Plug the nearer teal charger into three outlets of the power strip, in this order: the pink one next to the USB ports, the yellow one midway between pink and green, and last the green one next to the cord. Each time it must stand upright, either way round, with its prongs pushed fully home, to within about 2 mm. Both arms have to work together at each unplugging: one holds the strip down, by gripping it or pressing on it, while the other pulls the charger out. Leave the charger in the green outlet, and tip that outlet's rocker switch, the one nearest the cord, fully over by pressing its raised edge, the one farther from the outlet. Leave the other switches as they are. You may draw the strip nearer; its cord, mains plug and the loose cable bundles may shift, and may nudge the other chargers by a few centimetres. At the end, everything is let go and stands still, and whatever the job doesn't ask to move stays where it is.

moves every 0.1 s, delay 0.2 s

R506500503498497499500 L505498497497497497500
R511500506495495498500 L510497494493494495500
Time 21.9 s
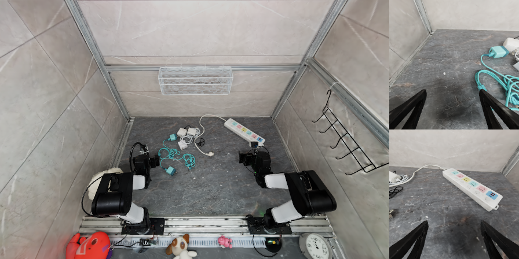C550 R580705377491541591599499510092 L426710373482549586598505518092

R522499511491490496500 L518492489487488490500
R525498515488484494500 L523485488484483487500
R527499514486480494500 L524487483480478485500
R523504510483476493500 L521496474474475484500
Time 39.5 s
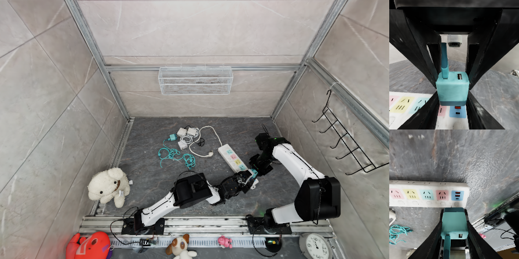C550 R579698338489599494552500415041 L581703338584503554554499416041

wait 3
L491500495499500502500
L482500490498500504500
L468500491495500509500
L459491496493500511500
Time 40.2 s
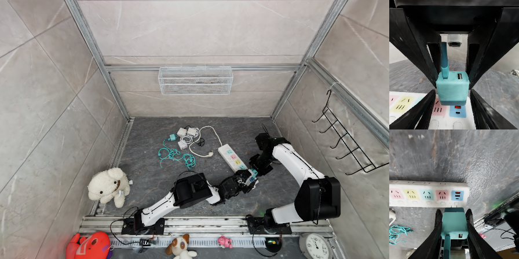C550 R579698338489599494552500415041 L580705338584504554554500416059

L465482514492501510500
L472484531492503511500
R498500505504502500490 L475497545491503514500
R495501510508504500490 L475510545489504518500
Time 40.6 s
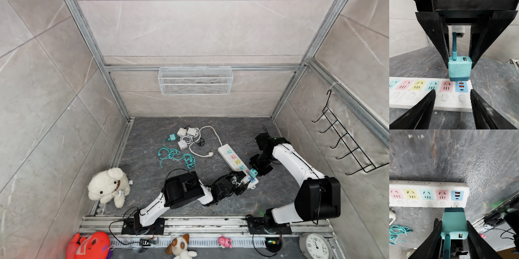C550 R579698338489599494552500415041 L570704338584516552553501415059

R493503515509504500490 L486512539488506518500
R492504520509505500490 L495509535489508518500
R491505523507504500490 L505508527491507516500
R491507523505503500490 L509515520491506515500
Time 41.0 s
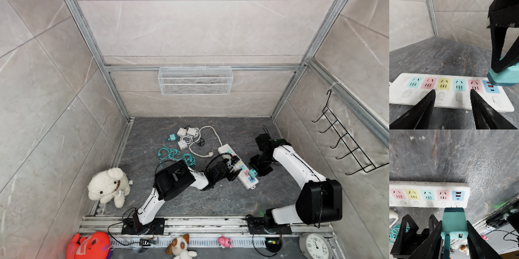C550 R579698338489599498550504414041 L563706355580533550553500415059

R492509521504502500490 L508526509492505514500
R492508520503502499490 L504537503491504515500
R494509517501502499490 L497536499493502513500
R496511513499502499490 L495524500495501509500
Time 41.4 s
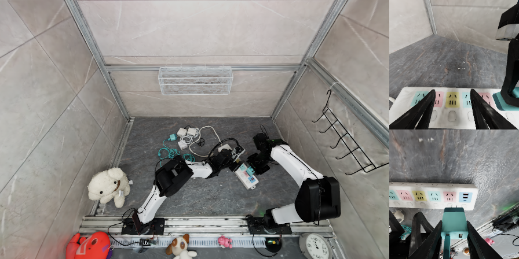C550 R577700342488599501549506413041 L568703364579541545550499413059

R498511512499501499490 L495513500497501505500
R498508512500501499490 L496507501499501503500
R498506511 L497505502
R498505511501501499490 L497505502
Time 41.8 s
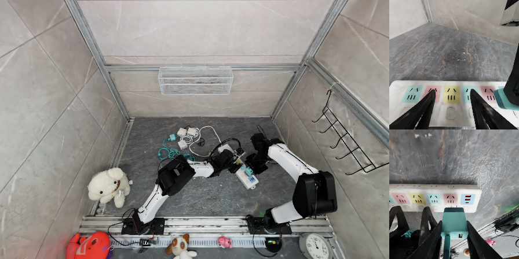C550 R576703342489599498549504413041 L567709363576549542549499413059

R498504511 L497505502
R498504510 L498504501
R498503510 L500503500
R498502510
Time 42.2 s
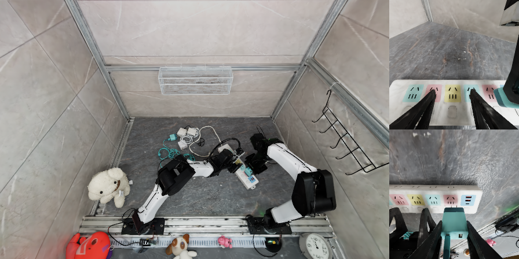C550 R576704342489599497549502413041 L567710364576550542549500413059

R498501509
R499500508
R500499505
R501499502
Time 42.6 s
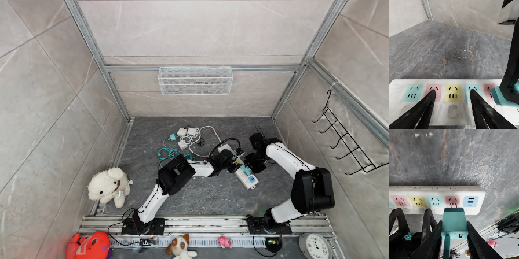C550 R575705344489599497548503412041 L567711364575551542548500413059

hold
hold
hold
R500501499 L500500500500500499460
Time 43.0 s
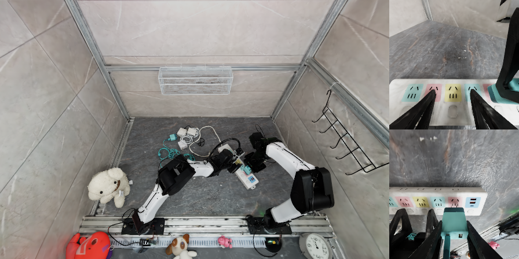C550 R576704345490599499548504412041 L567711364575551542548500413059

R500501498499500500490 L501502501500500499460
R500503498498500500490 L501503501500500499460
R500504498 L501503501501500499479
R500506498496500500490 L502501502501500498494
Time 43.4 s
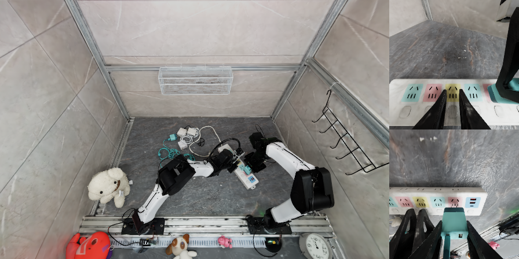C550 R576704345490599498548504412041 L567711364575551541548500412013

R500507497496500500490 L502500503
R500508497495500500490 L502499503502500497500
R500509496495500500490 L502499503502499497500
R500514495497500499490 L501499503501499498500
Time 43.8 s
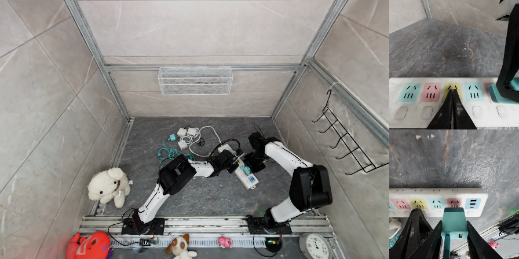C550 R576706345490599496548501412041 L567713364575552541548499412000

R501520495499500499490 L501501502
R502522493498500498490 L500503501
R503523490497500498490 L500504501500499499500
R503525489495500498490 L500504501
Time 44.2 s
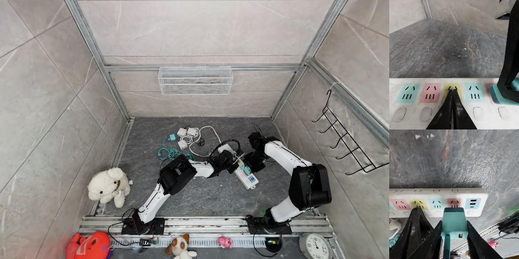C550 R576706345490599496548501412041 L567714364575551541548500412000

R504527488494500497490 L500503501
R504527488494500497490 L499503501500499500500
R504527488493500497490 L499505501
R502522492496500498490 L499505501
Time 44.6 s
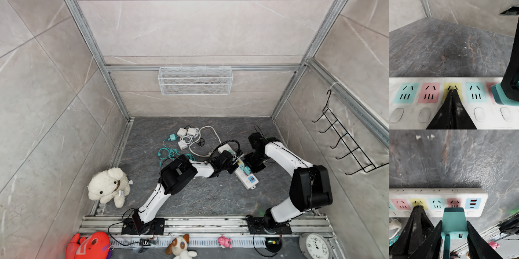C550 R576706345490599497548502412041 L567715364575551541548500412000

R500517496498500499490 L499505501
R500517495 L499505501
R500518495 L498505500
R501518495 L498505500
R501518495 L498505500
R501518495 L498505500
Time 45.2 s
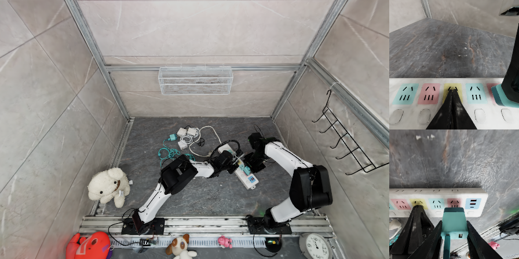C550 R576706345490599497547502412041 L567715364576551541548500412000

R501518495 L497504500
R501518495 L497505499
R501518495 L498504499
R501518495 L498504499
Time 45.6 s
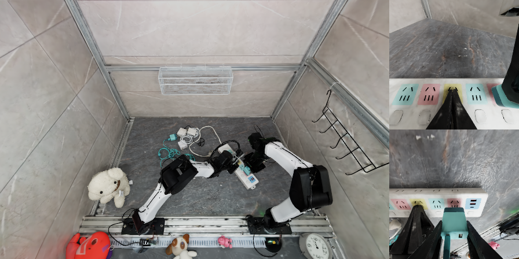C550 R576706345490599497547502412041 L567715364576550541548500412000

R501518495 L498504499
R501517495 L498504499
R500518495 L498504499
R501518495 L498504499
R500500499503500500490 L500495500500500499500
R499482503508500501490 L501486501502500498500
R499474503512500502490 L502478501502500497500
R500469504514500502490 L503470502503500496500
R500475502511500502490 L503469502503500495500
R500485501507500501490 L503469502503500495500
R502495495501500500490 L502471502503500496500
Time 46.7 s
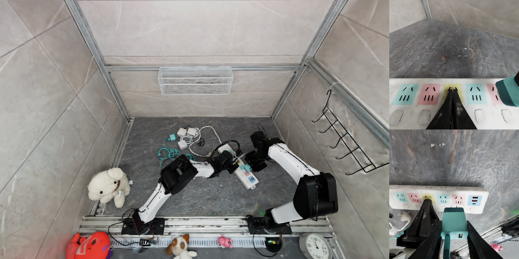C550 R575700347489599507547511413041 L567715364576550541548499412000

R504500490497500500490 L502473501503500496500
R503503490496500499490 L502475501503500496500
R503507491495500499490 L502477501503500497500
R500508495496499499490 L502478501503500497500
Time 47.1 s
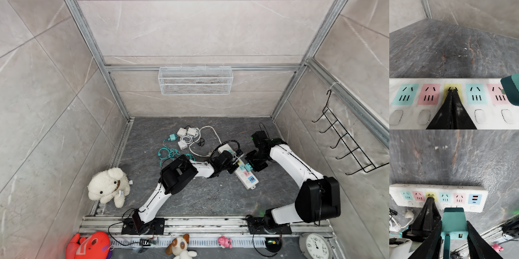C550 R575698346489599509547513413041 L567715364576550541548499412000

R499509499496500499490 L502479501503500497500
R499511498495500499490 L502479501503500497500
R500512498495500499490 L502479501502500497500
R500510498496500500490 L502478501503500497500
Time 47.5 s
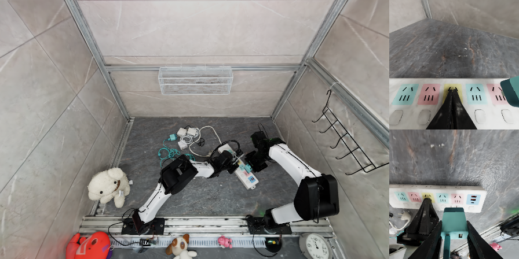C550 R575700346490599505548509413041 L567715364576550541548499412000

R500509498496500500490 L502479501502500497500
R500507499 L502479501502500497500
R500505499 L502479501503500497500
R500503499 L503480501503501496500
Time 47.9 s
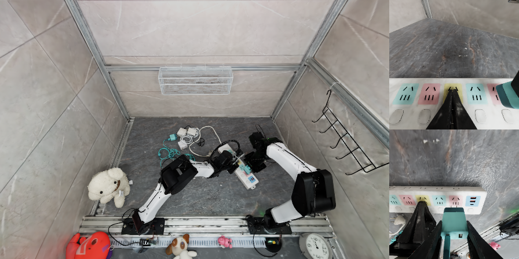C550 R575703345490600500548505412041 L567715364575551542549499413000

L503484501502501497500
R500502499 L503492500
R500502499 L502498500
R500502499 L502499500
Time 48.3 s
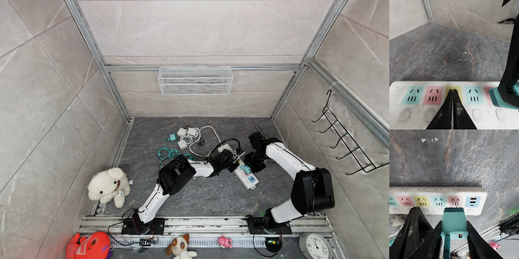C550 R575704345491600500548504412041 L567710365576549543549500413000

R500502498
R500502498
R500502497
R500501497
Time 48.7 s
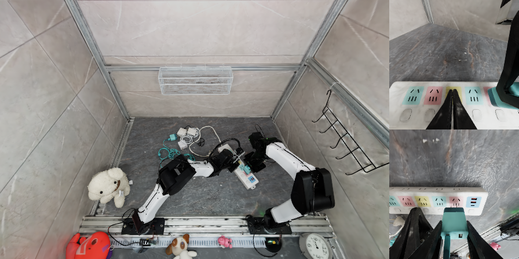C550 R575704346491600500548505412041 L567710365576549543549500413000

R500501498
hold
hold
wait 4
R500500498
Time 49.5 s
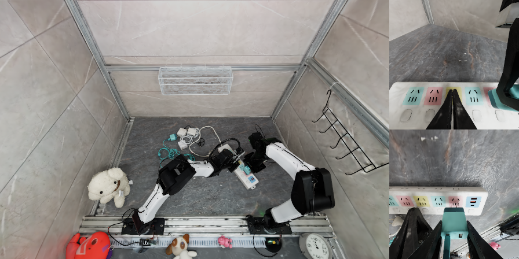C550 R575704345490599500548504412041 L568710365577548543549500413000

R501500498
R501500498
hold
hold
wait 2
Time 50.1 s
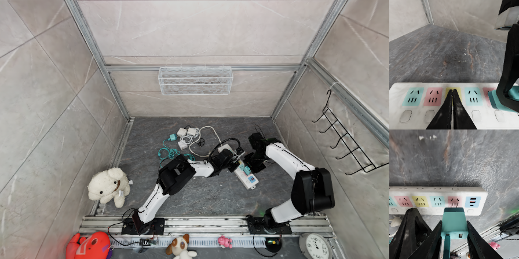C550 R575705345490600499548504412041 L568710365577548543549500413000

L500502500
L500502500
L500502500
L499502500
L499502500
L499503500
L500502500
L500502500
L500502500
L500502500
L500502500
L500502500
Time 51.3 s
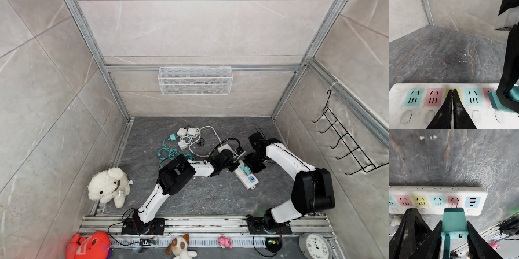C550 R575704345490600499548504412041 L568709365577548543548500413000

R500501500 L499504500
R501501500 L498506500
R501503500499500499490 L498508499
R501504500 L498510499499500501500
R500506500497500499490 L497512499
R500508499496500499490 L496514499498500502500
R500511499495500498490 L496513499498500502500
R500513498494500498490 L496512499
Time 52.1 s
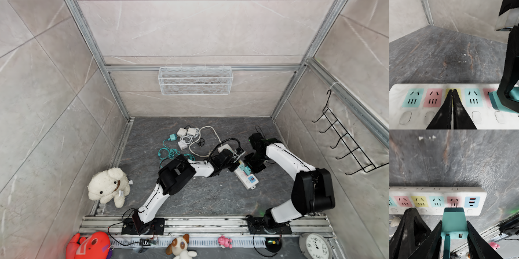C550 R575705344490600499548504412041 L568710365577547543548500412000

R501517499496500499490 L495513499498499502500
R502520499 L495514499498499503500
R502519497497501499490 L495516499498499503500
R502516497496501498490 L495517499498499503500
